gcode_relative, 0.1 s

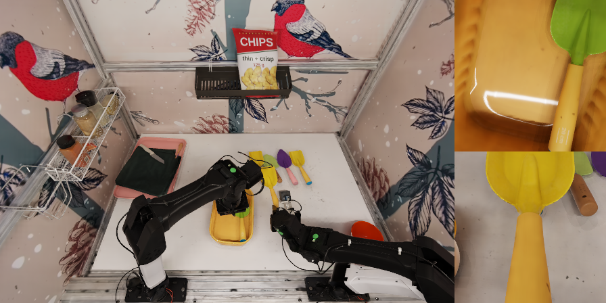R 245 -125 116, 86 10 -50, 13 -99 2, 24. L 216 51 156, 9 1 -100, 18 -98 0, 32. Camera -130 61 874, 65 0 -76, 0 -100 -1

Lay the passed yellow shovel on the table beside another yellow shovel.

T1 G91 G1 X13.9 Y-20.0 Z-2.1 A-0.1 B0.4 C-0.4 S0.0
T2 G91 G1 X-12.9 Y2.6 Z-2.8 A-1.0 B-1.0 C-2.5 S32.9
